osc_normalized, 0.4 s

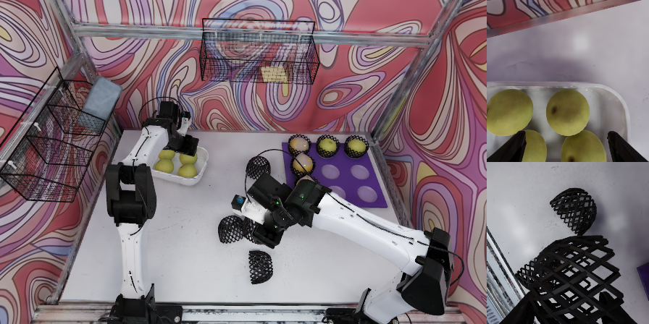R 198 -15 184, 17 25 -95, 91 -41 5, 61. L 551 262 114, 46 -12 -88, -25 -97 0, 80. Camera -121 54 886, 62 -2 -78, 1 -100 3

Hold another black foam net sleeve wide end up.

[0.120, -0.286, -0.115, 0.045, -0.058, 0.434, -0.22, 0.000, 0.000, 0.000, 0.000, 0.000, 0.000, -0.68]
